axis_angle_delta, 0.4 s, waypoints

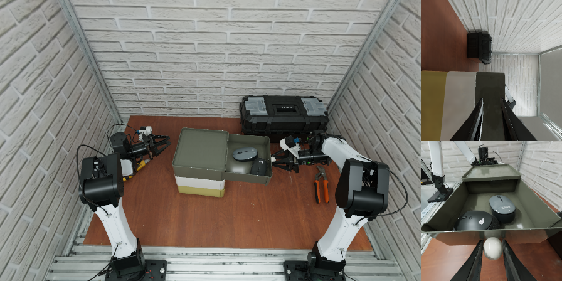R 360 -195 178, 9 93 -36, 99 -11 -3, 29. L 447 243 185, 42 -91 -1, 3 1 100, 30. Camera -122 59 880, 64 0 -77, 1 -100 1

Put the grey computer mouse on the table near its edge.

right position: -0.1 0.1 0.4; rotation: 0.63 -0.72 0.29 0.2; gripper: 8.2
left rotation: 0.61 0.29 0.73 0.1; gripper: 3.0
